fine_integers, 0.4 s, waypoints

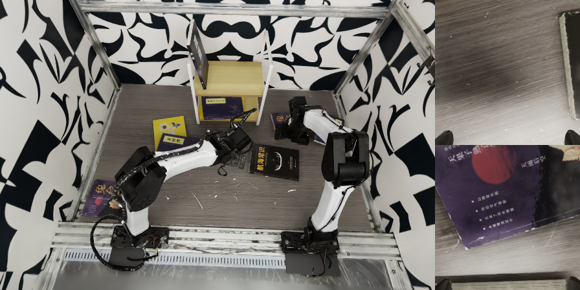R 415 -270 43, 17 -2 -98, -18 -98 -1, 89. L 300 -8 86, 42 -15 -90, -26 -96 4, 90. Camera -125 38 904, 50 0 -86, 3 -100 2
41541,-26964,4332,31084,-2866,2721,8923,30000,-832,8621,29437,-3769,6795,8989

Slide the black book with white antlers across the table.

41641,-26553,3921,31040,-2445,2872,9012,29920,-1009,9016,29365,-3760,6855,9002
